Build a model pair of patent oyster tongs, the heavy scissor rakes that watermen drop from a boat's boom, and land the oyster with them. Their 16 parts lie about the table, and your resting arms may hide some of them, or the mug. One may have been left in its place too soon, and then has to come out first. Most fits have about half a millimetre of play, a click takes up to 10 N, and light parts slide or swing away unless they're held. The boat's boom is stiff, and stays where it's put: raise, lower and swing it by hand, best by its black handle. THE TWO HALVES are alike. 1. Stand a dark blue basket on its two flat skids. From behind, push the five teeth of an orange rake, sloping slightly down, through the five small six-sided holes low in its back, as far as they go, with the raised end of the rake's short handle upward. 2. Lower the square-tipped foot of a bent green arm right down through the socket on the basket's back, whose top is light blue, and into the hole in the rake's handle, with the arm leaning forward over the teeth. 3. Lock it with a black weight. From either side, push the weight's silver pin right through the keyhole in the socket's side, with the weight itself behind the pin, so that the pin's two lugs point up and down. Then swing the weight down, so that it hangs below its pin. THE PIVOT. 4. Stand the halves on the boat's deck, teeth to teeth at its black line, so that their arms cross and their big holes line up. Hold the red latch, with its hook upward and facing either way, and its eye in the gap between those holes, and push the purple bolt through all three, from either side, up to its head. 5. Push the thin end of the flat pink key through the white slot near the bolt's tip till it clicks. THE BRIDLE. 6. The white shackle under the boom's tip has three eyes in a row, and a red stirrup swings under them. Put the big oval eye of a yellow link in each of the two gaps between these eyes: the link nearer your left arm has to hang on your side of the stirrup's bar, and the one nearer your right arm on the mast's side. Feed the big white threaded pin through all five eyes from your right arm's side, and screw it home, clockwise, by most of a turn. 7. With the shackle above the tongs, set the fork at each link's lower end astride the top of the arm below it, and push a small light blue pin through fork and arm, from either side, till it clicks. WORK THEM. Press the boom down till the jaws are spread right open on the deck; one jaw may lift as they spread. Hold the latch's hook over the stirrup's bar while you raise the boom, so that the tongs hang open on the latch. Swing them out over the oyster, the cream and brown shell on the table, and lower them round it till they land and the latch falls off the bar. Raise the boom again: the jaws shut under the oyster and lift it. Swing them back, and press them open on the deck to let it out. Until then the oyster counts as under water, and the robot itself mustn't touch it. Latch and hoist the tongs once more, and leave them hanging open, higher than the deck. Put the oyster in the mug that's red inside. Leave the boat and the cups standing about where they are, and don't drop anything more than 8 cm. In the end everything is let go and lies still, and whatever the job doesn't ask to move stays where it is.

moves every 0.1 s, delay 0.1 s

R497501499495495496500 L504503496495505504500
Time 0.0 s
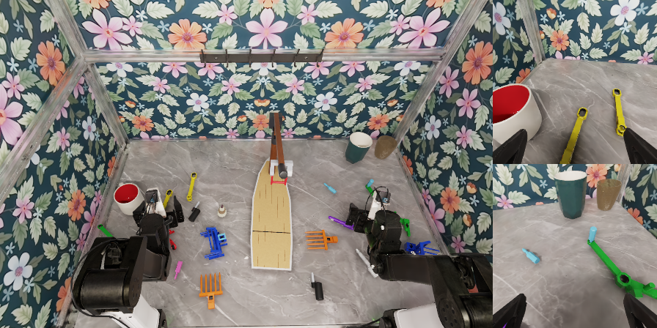C551 R600705372514541590598504482096 L430699375478521595598504521096

R494503497490490492500 L507506493490511507500
R491503497486486488500 L511508489486516510500
R491501498485483486500 L513510486484519511500
R490505495483481486500 L517517484481522512500
R490509492481480486500 L519522483480524511500
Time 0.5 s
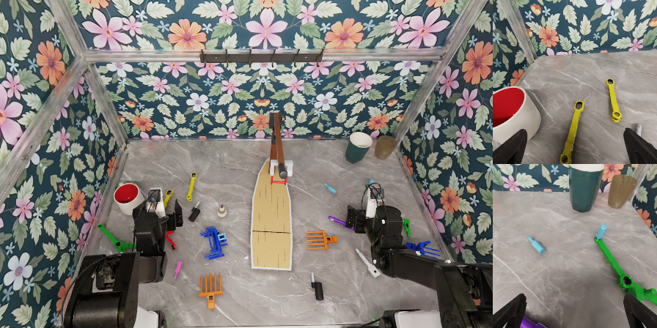C551 R598705372508549587600493495096 L432699373488529595599513508096

R489511489481478487500 L520521482480525511500
R488510489482477488500 L520517483482526510500
R488510488482477489500 L522514482484527508500
R487508488483476489500 L522514480485528507500
R486507487484475491500 L524514477486529505500
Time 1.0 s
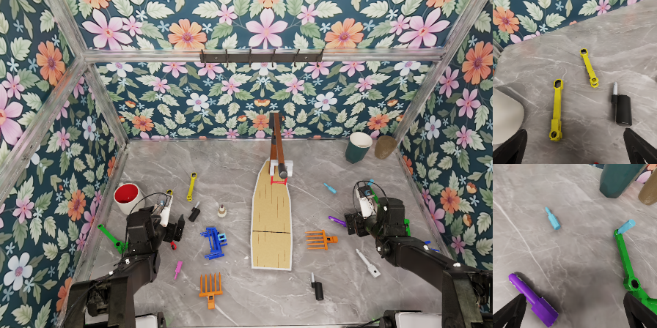C551 R594708370497566575595480522096 L438705367509548587595523477096

R487508486484474492500 L525512476487530504500
R487510484484473493500 L526509475488531502460
R486512483484473494500 L527507474490531501460
R485513482484472496467 L529507471491531498460
R484512481484471497467 L530507469492531496470
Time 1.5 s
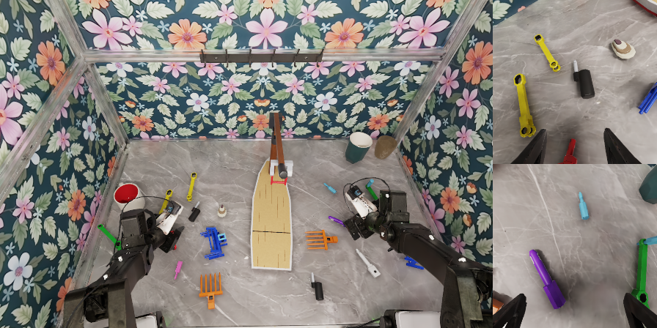C551 R590709367484577561582476551089 L445710359532562571581521445053

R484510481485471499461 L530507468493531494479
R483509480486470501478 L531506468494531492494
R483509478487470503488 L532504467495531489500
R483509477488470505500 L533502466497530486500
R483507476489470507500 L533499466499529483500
